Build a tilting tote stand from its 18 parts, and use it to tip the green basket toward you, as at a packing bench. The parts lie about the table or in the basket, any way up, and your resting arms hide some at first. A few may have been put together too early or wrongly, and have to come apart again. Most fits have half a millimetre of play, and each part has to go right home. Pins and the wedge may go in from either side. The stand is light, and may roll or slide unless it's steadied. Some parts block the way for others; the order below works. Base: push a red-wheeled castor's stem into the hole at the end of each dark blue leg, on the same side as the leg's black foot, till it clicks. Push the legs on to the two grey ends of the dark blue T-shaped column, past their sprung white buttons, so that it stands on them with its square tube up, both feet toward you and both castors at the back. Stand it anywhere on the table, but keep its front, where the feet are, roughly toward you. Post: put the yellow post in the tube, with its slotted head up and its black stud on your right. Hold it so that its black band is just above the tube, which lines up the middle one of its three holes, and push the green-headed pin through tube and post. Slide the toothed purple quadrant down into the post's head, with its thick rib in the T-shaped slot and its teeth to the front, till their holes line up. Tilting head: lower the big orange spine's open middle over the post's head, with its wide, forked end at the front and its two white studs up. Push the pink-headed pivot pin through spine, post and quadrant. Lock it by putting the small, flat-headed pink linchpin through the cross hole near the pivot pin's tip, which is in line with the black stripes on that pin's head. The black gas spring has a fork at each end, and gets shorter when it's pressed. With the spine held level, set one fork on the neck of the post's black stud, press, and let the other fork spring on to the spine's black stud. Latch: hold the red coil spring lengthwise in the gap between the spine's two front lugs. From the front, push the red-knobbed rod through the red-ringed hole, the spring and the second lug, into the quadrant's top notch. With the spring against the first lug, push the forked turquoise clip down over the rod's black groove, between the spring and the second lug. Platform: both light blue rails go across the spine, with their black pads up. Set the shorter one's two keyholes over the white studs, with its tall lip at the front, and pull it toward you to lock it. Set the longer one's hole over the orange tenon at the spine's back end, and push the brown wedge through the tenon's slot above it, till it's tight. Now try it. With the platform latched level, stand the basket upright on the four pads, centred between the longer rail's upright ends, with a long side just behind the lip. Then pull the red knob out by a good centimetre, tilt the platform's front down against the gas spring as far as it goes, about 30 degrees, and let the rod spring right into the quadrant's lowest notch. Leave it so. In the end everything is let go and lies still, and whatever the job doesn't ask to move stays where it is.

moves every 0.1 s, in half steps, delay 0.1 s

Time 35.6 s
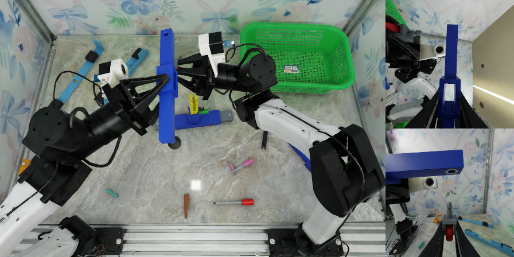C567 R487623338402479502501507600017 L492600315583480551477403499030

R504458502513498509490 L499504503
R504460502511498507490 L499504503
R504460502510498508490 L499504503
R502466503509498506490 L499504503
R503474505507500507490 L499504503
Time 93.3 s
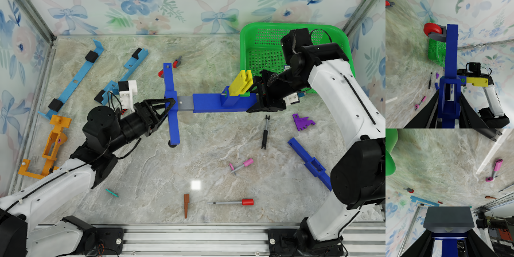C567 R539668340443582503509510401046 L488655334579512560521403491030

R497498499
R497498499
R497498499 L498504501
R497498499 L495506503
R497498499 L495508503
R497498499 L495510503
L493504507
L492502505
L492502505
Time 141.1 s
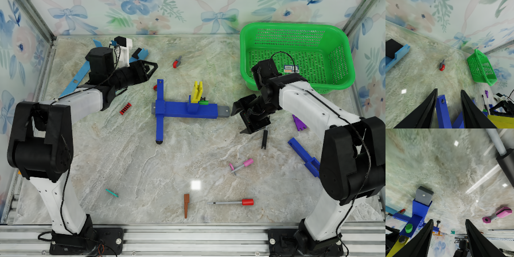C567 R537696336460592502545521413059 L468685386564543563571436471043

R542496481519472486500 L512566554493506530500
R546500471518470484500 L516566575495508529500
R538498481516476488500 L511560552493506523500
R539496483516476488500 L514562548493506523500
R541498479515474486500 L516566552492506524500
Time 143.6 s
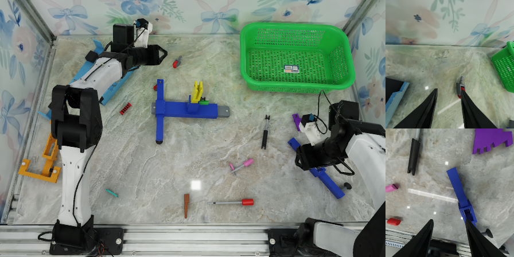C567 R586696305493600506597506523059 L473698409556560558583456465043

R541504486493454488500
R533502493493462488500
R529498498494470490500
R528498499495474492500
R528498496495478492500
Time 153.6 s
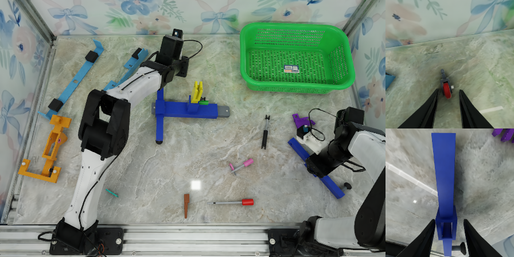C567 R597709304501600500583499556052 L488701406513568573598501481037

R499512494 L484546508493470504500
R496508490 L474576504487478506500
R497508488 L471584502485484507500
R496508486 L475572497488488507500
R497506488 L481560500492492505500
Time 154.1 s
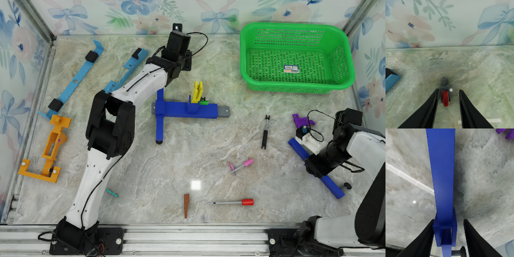C567 R597710304501600501583499556052 L489703409507567574600500491037

R497504492 L484552505493492504500
R500502496 L485554510493492504500
L484558508492492505500
L479558501490494506500
L479556497490494506500
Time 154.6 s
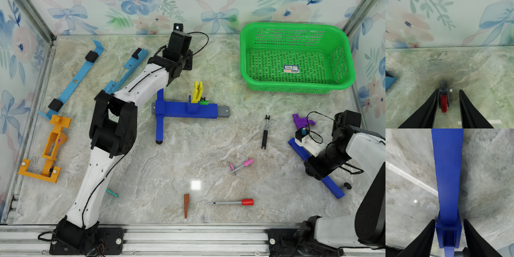C567 R597711303501600500583500556052 L490703411507567574600500491037

L478552495492494505500
L479550497492494505500
L479550497492494505500
L479550497492494505500
L480544498494494506500
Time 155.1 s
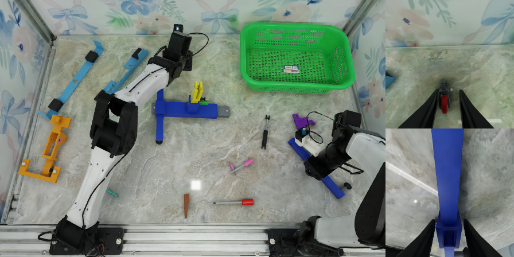C567 R597711303501600500583500556052 L489705410506568573600500491037

L486530497496494505500
L493510500
hold
hold
hold
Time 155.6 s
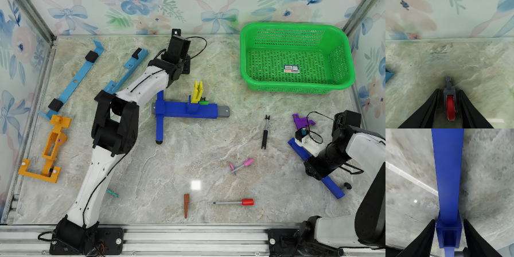C567 R597711303501600500583499556052 L487710410503570572600502494037

hold
hold
R500500500501500502460
R500500500501500502460
R500500500501500502467
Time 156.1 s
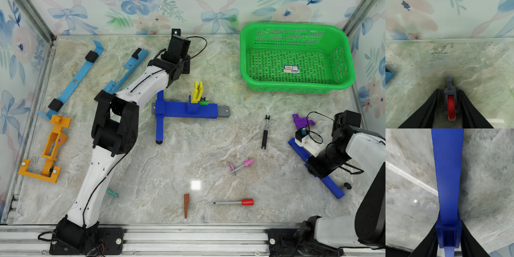C567 R597711303501600500583499556031 L486710410502570572600503494037

R500500500500500500471
R500500500500500500471
R500500500500500500471
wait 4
L500500500500500500463
L502500499499500498463
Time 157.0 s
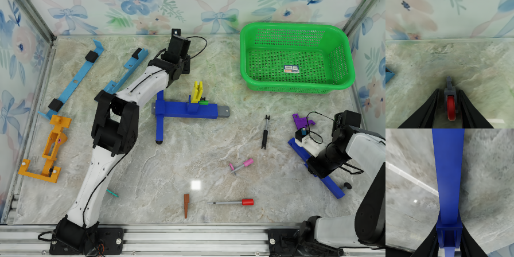C567 R597711303501600500583499556030 L486710410502569572600503494017

L502500499499500498484
L500500500500500500484
L502500499500502500484
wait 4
R498470501
R497440502
R497438502
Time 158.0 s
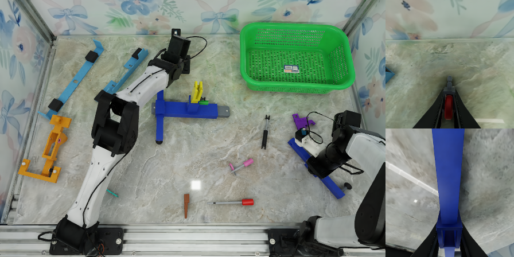C567 R597710302501600499583500556030 L486710410502570572600503494017

R490424511510494501490
R478424507514488500490
R465420508524478501490
R457420518534472502490
R451424524539468502490
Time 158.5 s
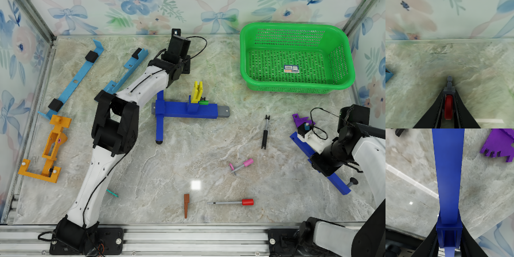C567 R594697304502600509580492560030 L487710410503569572600502494017

R448430523539464502490
R444438521537462503490
R446440520537462503490
R446438522539462502490
R446436527540462501490
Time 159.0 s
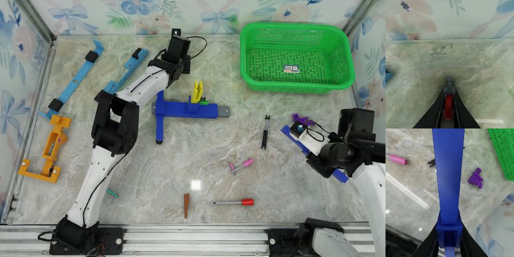C567 R585684307499594534565475571030 L487710410503569572600502494017

R446432531543462501490 L501470494
R448430535545462500490 L504438491
R453434534545464500490 L506414475496500493490
R455436533542466500490 L506390464493500485490
R461442532539472499490 L510378463497500480490
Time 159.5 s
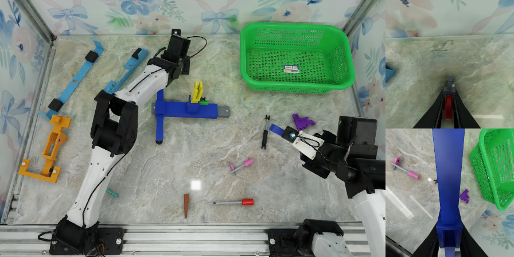C567 R576672310489583554547456576030 L486708406503574568600502493017

R462442533537472498490 L516370457499498472490
R462440533538474500490 L518380449497498469490
R462438533539474499490 L520396438490498466490
R470446531533480500490 L520418457495498473490
R470444531535480499490 L521418454494496471490
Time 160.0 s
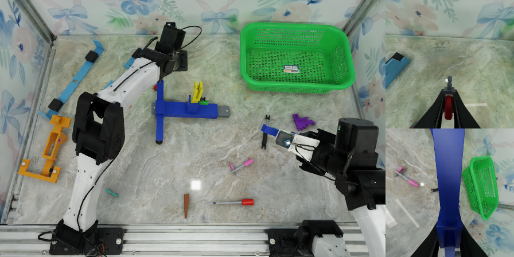C567 R571667312483575564537445575030 L487693397513576563599490493017

R470442531535478499490 L519416448491496470490
R462434531539474499490 L518408434487496468490
R470440528535480499490 L517410456495496473490
R468438527536480501490 L518406453494496471490
R466438528538478500490 L518412446491494470490
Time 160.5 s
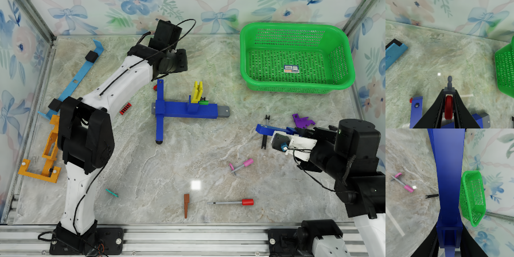C567 R566661314476567570528435571030 L489683388523579557597476495017

R461430529542476500490 L519414432485494469490
R469436526536480501490 L517422447490496476490
R469432526538480500490 L518416446489496474490
R468430527539478499490 L516416443486496473490
R462424526544476499490 L516410431482494471490
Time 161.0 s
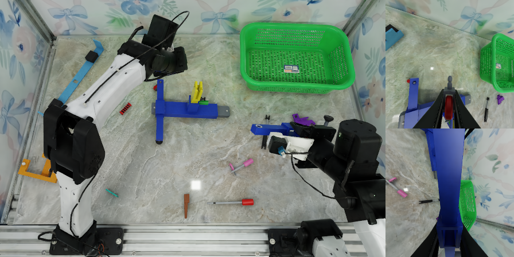C567 R562656316469557576519426564030 L492673376533581548593462501017

R467432523538480500490 L514418447488494477490
R467428523540480501490 L514412444487494475490
R465426524540478501490 L516412438484494475490
R463420523545476500490 L516404431482494471490
R468426520540480501490 L515408448490496476490
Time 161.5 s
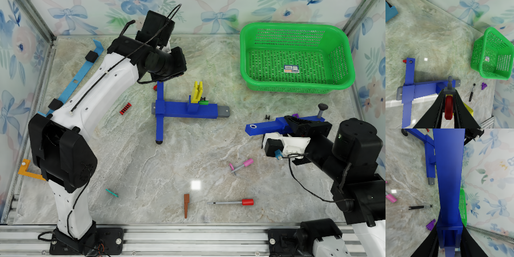C567 R557651318462548579512418556030 L493666366540583539588454508017

R468426520540480501490 L515402446489496474490
R465424520543478501490 L517400440486494473490
R461418520547476499490 L517398428480494472490
R467426516540480501490 L513410442486494478490
R466426517543480501490 L513408438483494477490
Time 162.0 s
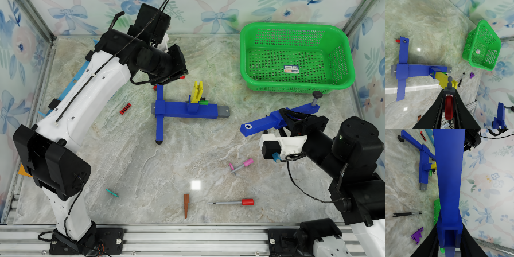C567 R552644320453536581505410543030 L496653355550581530581444517017

R465428515545480500490 L513410433481494477490
R460428515548478501490 L513404423477494474490
R466432514540482501490 L510416437483496480490
R469432515543482501490 L510414433482496478490
R466434514548482501490 L509414428477494479490
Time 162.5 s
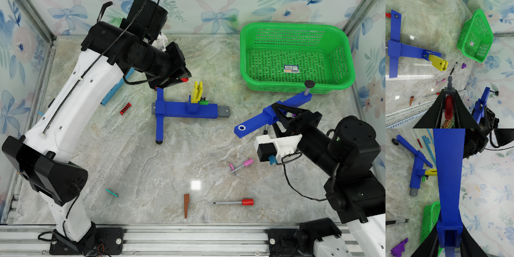C567 R548641322446526580500405531030 L498644346556580522576440525017

R462436514550480501490 L510410418474494476490
R469438510543482501490 L507420432481496481490
R470434509549482503490 L512426424478496480490
R468436508553480502490 L515432415471494480490
R467440507553480502490 L519434413470494479490
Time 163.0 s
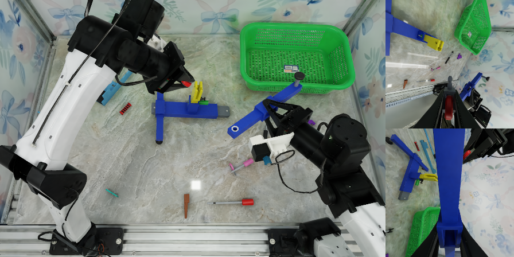C567 R542641325438516577496401517030 L501635334563577510569438537017

R460440508559478501490 L523440405464494480490
R458440508565476502490 L527450403461494482490
R466438502560480502490 L522462422465494486490
R467440500562480501490 L525482423463494490490
R466438498568480503490 L528496421458492493490
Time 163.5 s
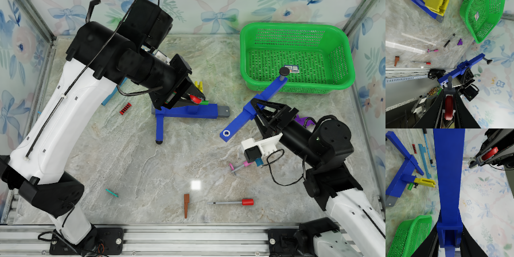C567 R537644328430505572494400501030 L506630321568573497564442550017

R467442497560482502490 L527498429464494494490
R471450495559482503490 L531492436469494491490
R473442491559484503490 L528490447473492491490
R476446492557486504490 L526490451476492492490
R479450489552488503490 L526486455480494491490
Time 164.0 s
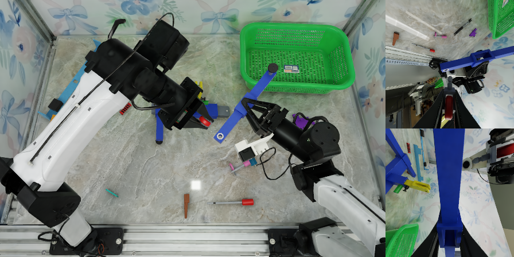C567 R531646330423492563493402479030 L511636308567572481564457564017

R484448489547490504490 L523482465485494491490
R490446487541494505490 L517484475489496493490
R494448487532496506490 L513484483490496492490
R497452488526498505490 L511486488491496494490
R498458489522498505490 L509492487491498494490
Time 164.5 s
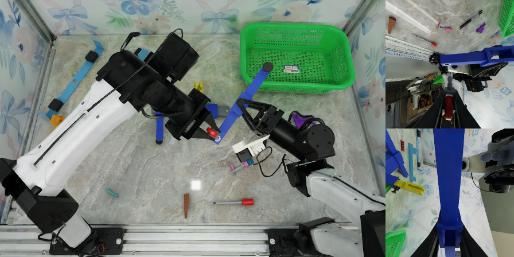C567 R529645329420484558495406467030 L514638304568570477562462568017

R497464492519500504490 L509490487494498494490
R497466492518500503490 L509492487492498495490
R499472494515500502490 L509488487494498494490
R501478497511500503490 L508482490496498493490
R502482499508500502490 L506480491496498493490
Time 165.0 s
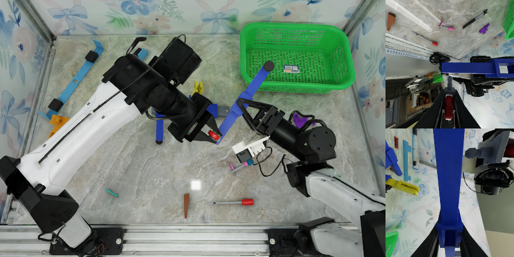C567 R528642328420480556496408461030 L515641303567569475562465570017

R501488502 L504476491499500494490
R501494502 L504478491499500494490
R501496502 L502478492499500494490
R499496503 L502478492
R499496503 L503480493
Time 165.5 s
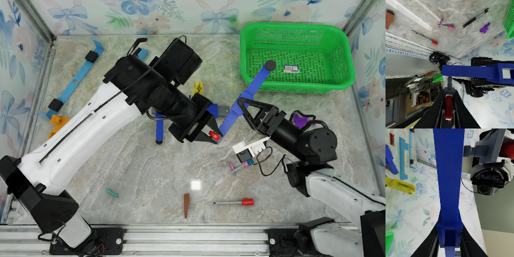C567 R528640328420478555496409459030 L515641303568568474562466571017

R500498504 L501480494
L501482497
L500486500
L500490500
hold
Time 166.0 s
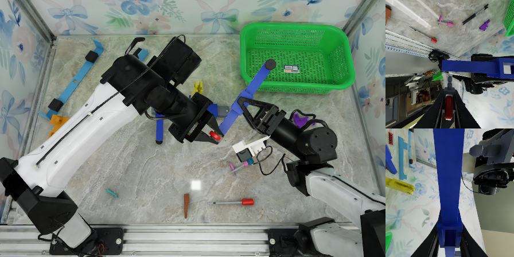C567 R528640328420478555497409458030 L516639302569567474561465571017

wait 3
L499506503500498500490
L498508504501496497490
L498512504501494497490
L497516502499494498490
L500516504
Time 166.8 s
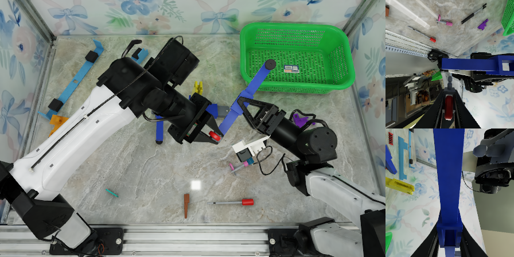C567 R528640328420478555497409458030 L515638302571566475559463571017

L501514506
L500514504
L499514503
L498514504
L498514504
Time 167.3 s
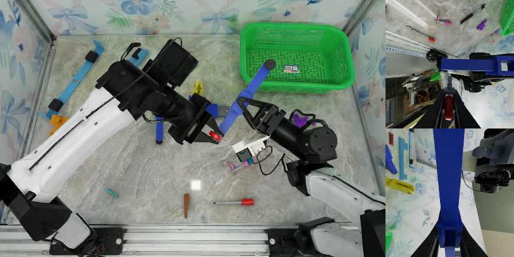C567 R528640328420478555496409459030 L516639302572565476558462572017

L498510501
L500508500
L500504500
hold
hold
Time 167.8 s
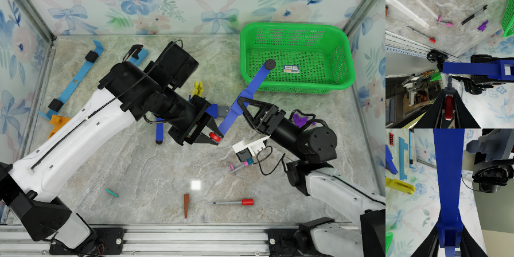C567 R528640328420478555497409459030 L516640302571566476558463572017

hold
L498504501
L499506503
L499508503
L499506503
L500508504
L499508506
